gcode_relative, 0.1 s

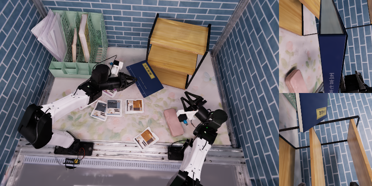R 229 -257 235, 77 64 1, 11 -14 98, 45. L 303 -5 244, 37 -89 -26, -12 -32 94, 9. Camera -164 -33 959, 48 0 -87, 4 -100 3

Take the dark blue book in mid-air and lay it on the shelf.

T1 G91 G1 X1.1 Y4.1 Z2.5 A-1.9 B-1.5 C1.1 S44.9
T2 G91 G1 X4.5 Y-13.5 Z-0.1 A-2.3 B1.3 C-0.9 S0.0
